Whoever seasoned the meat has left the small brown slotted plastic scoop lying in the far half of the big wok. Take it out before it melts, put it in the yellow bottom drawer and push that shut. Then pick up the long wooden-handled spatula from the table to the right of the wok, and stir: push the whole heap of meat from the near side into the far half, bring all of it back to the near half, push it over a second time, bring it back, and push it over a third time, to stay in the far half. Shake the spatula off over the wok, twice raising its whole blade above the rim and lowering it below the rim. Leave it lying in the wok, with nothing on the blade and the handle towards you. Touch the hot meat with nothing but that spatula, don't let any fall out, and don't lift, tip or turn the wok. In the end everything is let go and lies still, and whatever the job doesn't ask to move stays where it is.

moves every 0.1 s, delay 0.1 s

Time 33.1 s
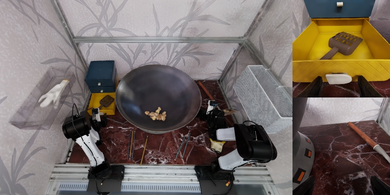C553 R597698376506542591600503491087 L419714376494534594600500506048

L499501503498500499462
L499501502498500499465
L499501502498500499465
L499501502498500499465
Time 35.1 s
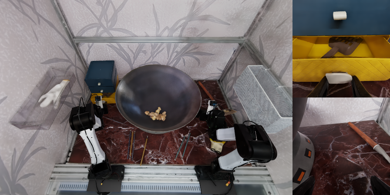C553 R597698376506542591600503491087 L418714403495533594600500506036

L500530517492500499490
L500536515490500499490
L500538512489499499490
L501540508488499498490
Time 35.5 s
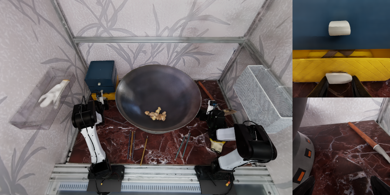C553 R597698376506542591600503491087 L417714412495532595600500505036

L501540505488499498490
L501540503488499498490
L501528500491499499490
L501515499495500499490
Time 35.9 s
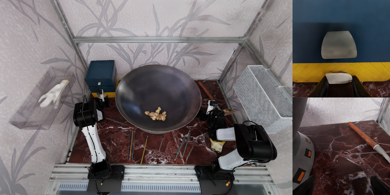C553 R597698376506542591600503491087 L417714418495532595600500506036

L501508497497500499490
L501500498499500499490
L501500498499500499523
L501501498499500499523
L501501498499500499520
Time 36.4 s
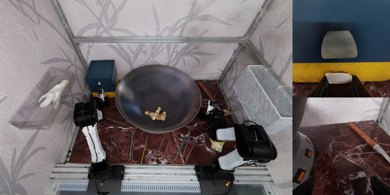C553 R597698376506542591600503491087 L417715418495533594600499506047

L501497499
L501495500
L501495500
L500494500
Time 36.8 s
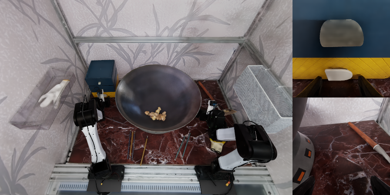C553 R597698376506542591600503491087 L417716417495535594600499506058

L500495500
L500495500
L500496500
L500496500
L500497501
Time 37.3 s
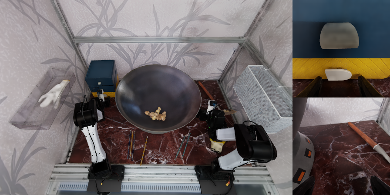C553 R597698376506542591600503491087 L417716417495534594600499506058

L500498501
hold
hold
hold
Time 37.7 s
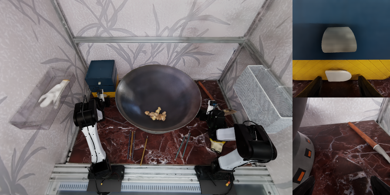C553 R597698376506542591600503491087 L417715417495533594600499506058

hold
R501510499493497497500 L500499490
R502520498486493495500 L499499479
R508522503480490492500 L499498470
R514520507477489490500 L498496470
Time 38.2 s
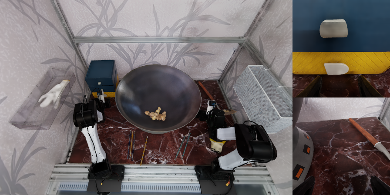C553 R598701376505549587600499495087 L419715412495535594600498506058

R520516512475488488500 L496494481
R521519512473487488500 L494495491
R524521511472487488487 L495496498
R524521510471487488487 L496499498
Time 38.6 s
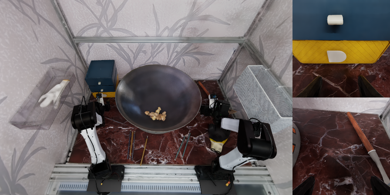C553 R606701384506561579599488502085 L419714408495534594600498506058

R524520509471487488485 L496500498
R524519509472488488491 L496501498
R524519508474489489487 L497501498
R523520505476490490491 L498501498
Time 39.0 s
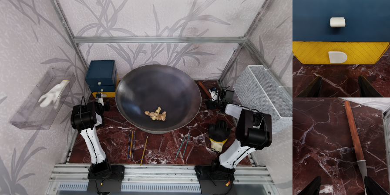C553 R615702393507575565596477516065 L418714407495533594600498506058

R519519501479492492495
R514515500484494495493
R510512500489496497493
R508509501492498498500
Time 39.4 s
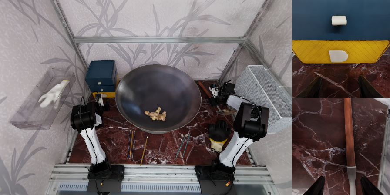C553 R622705398510584554592472526053 L418714407495533594600499505058

R508507502494499498500
R507506503495499499500
R507505503496499499500
R507505503496500499500
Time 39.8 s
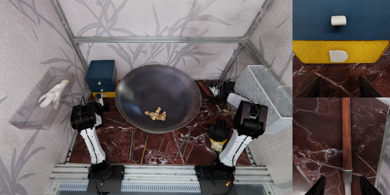C553 R624705400511584552592471528053 L418714407495533594600499505058

R506505503497500499500
R506505503497500500500
R504506500497500500500
R504506499497500500500
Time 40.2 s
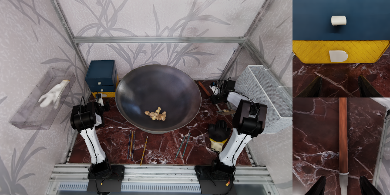C553 R625705402512584553591470528053 L418714407495533594600499505058

R502506497496500500500
R502506497496500500500
R502506497497500501500
R501506497497500501500
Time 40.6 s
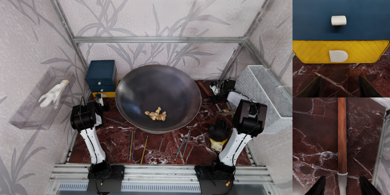C553 R625705402512584552591470528053 L418714407495533594600499505058

R501505497
R500503498
hold
hold
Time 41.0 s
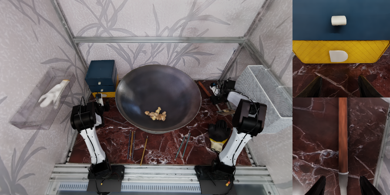C553 R626706401512586550592471528053 L418714407495533594600499505058

hold
hold
R501509506
R503516510
R503521513
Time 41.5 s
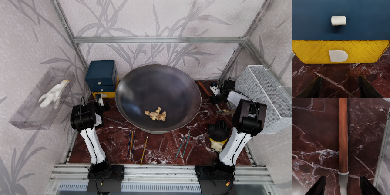C553 R626708402511586549592472529053 L418714407495533594600499505058

R503519513501501500500
R503510511
R503504512504501499500
R502502512504501499500
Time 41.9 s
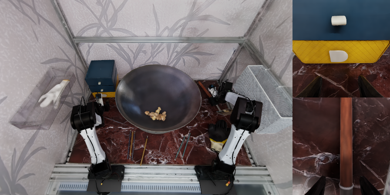C553 R627715404511587547592473529053 L418714407495533594600499505058

R502503512503501499500
R501505511
R501504509
R501504508
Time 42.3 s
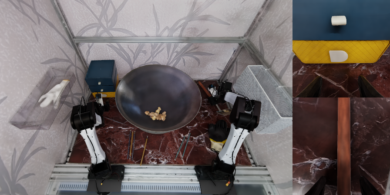C553 R627717406511587548592472529053 L418714407495533594600499505058

R501504508
R500504506502501499460
R500504504501501500460
R499503502501501500467
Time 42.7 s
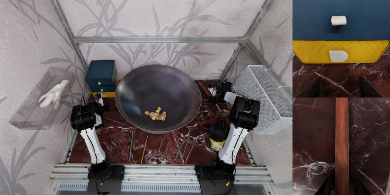C553 R628717407511586549592472529027 L418714407495533594600499505058

R499503502501501500481
R498503502501501500481
R499503502501501500481
R500503502
R500502502
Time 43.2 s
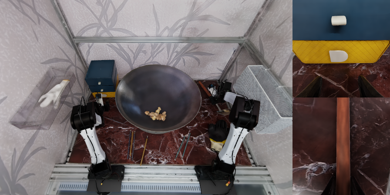C553 R628717408512586549592471528020 L418714407495533594600499505058

R499502501
R499502501
R498502500
R498503500
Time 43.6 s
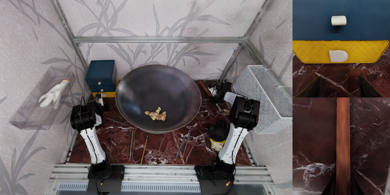C553 R628717408513586550592471527020 L418714407495533594600499505058

R498503499
R497503499
R497503498
R497502498
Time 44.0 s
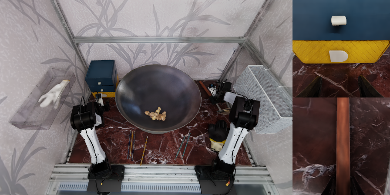C553 R629717409513585550592470526020 L418714407495533594600499505058

R497503498
R497503497
R497503497
R491489497505497501490
R484475496510495501490
R482470496512494501490
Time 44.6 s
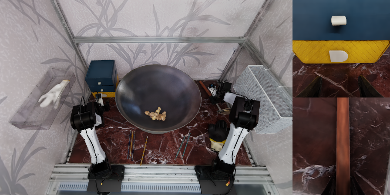C553 R628717408513584553592469526020 L418714407495533594600499505058

R478458494513493501490 L507496495498504498500
R479446496516493499490 L514492490496508496500
R479435495519493498490 L521489486494512494500
R487434505520494497490 L519494489494511495500
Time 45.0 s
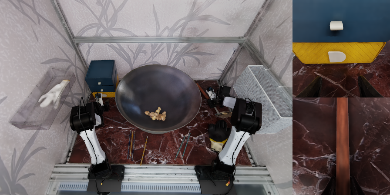C553 R620717400507583555591473530020 L419711406498533594600498503058

R487417507525494496490 L523487483493513493500
R495423514524496495490 L518497484492511494500
R487415505526495495490 L522483478492514493500
R492426510523496494490 L517490485494511495500
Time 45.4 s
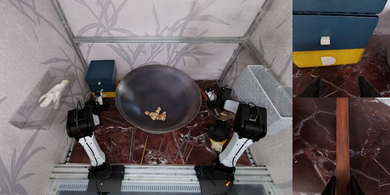C553 R615708396502579562590472532020 L424702402508534594600494494058

R485420502526495494490 L523481480494513494500
R481412499529494494490 L527473477494516493500
R486420501526495494490 L522483479493513494500
R494429510523497495490 L516493486494510496500
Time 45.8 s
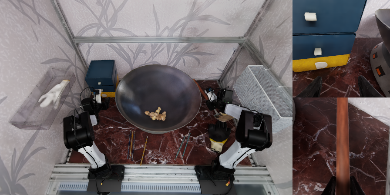C553 R608698391499571570589468534020 L429690397519533592598490484058

R491425510525497494490 L519492485493511495500
R482419499527496493490 L524480481493514493500
R484423499525497493490 L521475484497512495500
R493428506524499494490 L514480492499509497500
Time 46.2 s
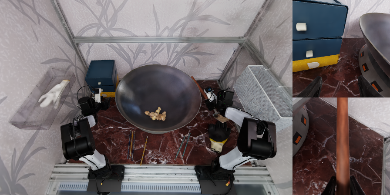C553 R601689387496563577586463535020 L435681390529533590596486474058

R490424507527499493490 L519479491498511496500
R476414501531496492490 L527472485496514495500
R478417500529496493490 L524471487498512496500
R481423506526494494490 L518477493500509497500
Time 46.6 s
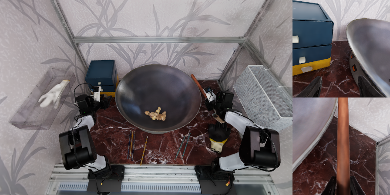C553 R600684385500558581586458529020 L439674387536533588593483468058

R471417505529491493490 L525479490498512496500
R469414498531494492490 L535474485496516494500
R478419497529497492490 L532473487497514495500
R491428501526499494490 L524478492499511497500
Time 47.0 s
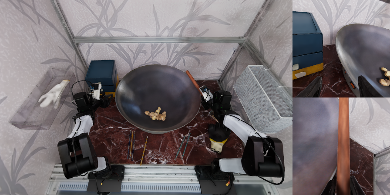C553 R590674384494548588582453531020 L444665384543530585590482461058

R481423499529497494490 L527478489497513496500
R474416494532497493490 L536471484495517494500
R478419493530499493490 L533471486497516495500
R492423498528501495490 L524479489499512497500
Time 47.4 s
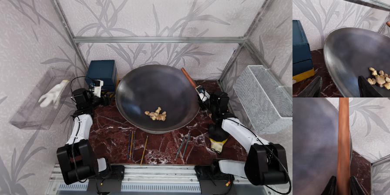C553 R580667382488538592579447532020 L451656381552528580585480451058

R491419496531503496490 L526478486497513496500
R479413491535503495490 L534470483496517494500
R481417490533502496490 L531469485497516495500
R493422493530503498490 L522478488498512497500
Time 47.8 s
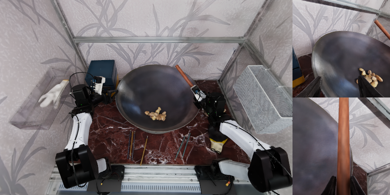C553 R567659380482525595573439530020 L459645376563525574578479441058

R493418492533504500490 L525477485497513496500
R495421493531504501490 L522486488495511496500
R496420493530503502490 L519487491497509497500
R497422494527501505490 L512495494497506498500
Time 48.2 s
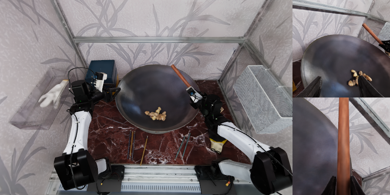C553 R566656379485519597571433523020 L463639373568524569573478435058

R484416488532499505490 L521482489497511496500
R489422489529501504490 L520481490497511497500
R494427490527502504490 L518483492498509497500
R496430489527503504490 L519483490497510496500
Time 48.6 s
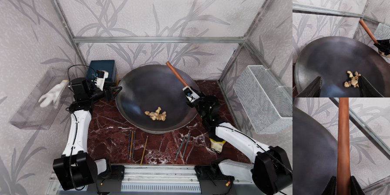C553 R559650378479509597570432521020 L466634372572523566570478432058

R490429487530503504490 L525479487496513496500
R479426483532501504490 L531467484497516495500
R487433486528502504490 L524474488497513496500
R491434485529503505490 L524480488495513495500
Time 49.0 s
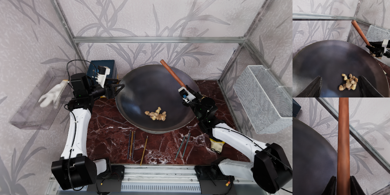C553 R550645376473497596569430517020 L472625368578520560563479425058

R493433483531504506490 L525483489492513495500
R487433481532503507490 L530475487493515495500
R481438478532501507490 L531468485494516495500
R483440477532501508490 L531469485494516495500
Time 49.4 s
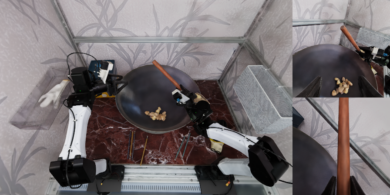C553 R538641373467482593567426510020 L480614363585517550552479418058

R488443478531503509490 L528474487493515495500
R498444481527504510490 L522485490492513496500
R503450485523504510490 L517490494493510497492
R507454488519505510490 L514493496494508498492
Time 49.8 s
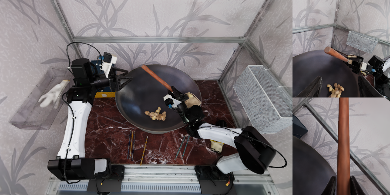C553 R530640370462472588566425504020 L486606360590514541543478413056

R505459490516504509490 L514493497496507498500
R504463491513504508490 L513493497496507499500
R506462492512504508490 L511495498497506499500
R508460493512504508490 L510495500497506499500
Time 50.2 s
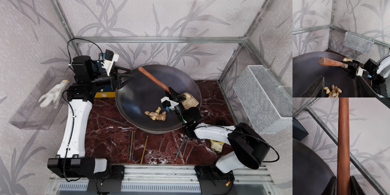C553 R526642370460469586566425503020 L488602358592513538540478411050

R508460494513504508490 L509498500496506499500
R508460494513504508490 L509498500496506499500
R507460494512504508490 L509498500496505499500
R507458494512504509490 L509499499496505499500
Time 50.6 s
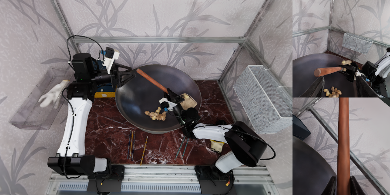C553 R524644370459470586564423504020 L489600358592512536538480410050

R510455494513504509490 L508501500496505499500
R511454495513505509490 L507502501496504499500
R513452495513505510490 L506503502495504499500
R513451495513505510490 L506503502495504500500
